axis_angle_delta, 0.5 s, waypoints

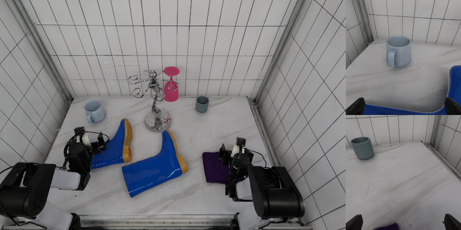R 344 -338 94, 94 -18 -30, -19 -98 0, 93. L 383 319 127, 96 17 -23, 19 -98 3, 93. Camera -136 -57 886, 65 0 -76, 0 -100 0

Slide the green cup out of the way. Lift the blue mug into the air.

right position: 3.8 1.0 0.5; rotation: 0.00 0.74 0.68 2.6
left position: 5.1 0.1 0.4; rotation: -0.14 0.98 0.12 5.6; gripper: 8.3
